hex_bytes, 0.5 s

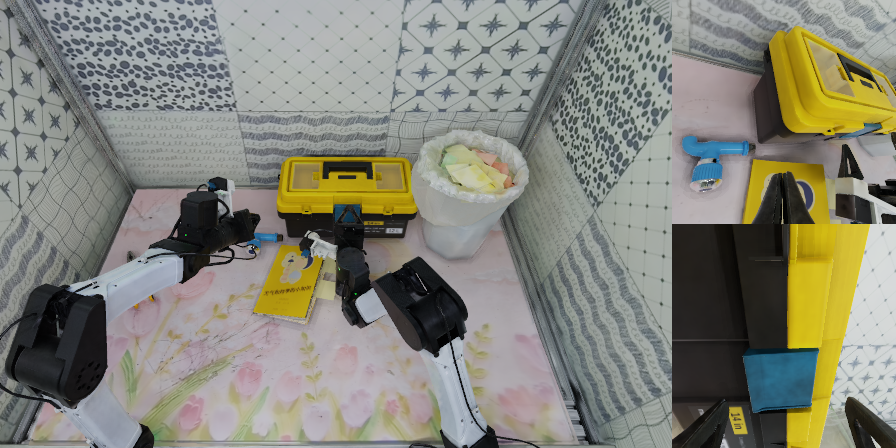R 33 754 620, 3 -4 100, 0 -100 -4, 87. L -190 711 592, 44 49 76, 85 -50 -16, 0. Camera 884, 0 78 63, 100 0 0

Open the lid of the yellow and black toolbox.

80982A8B67F78117FD000800800800800800800FFF
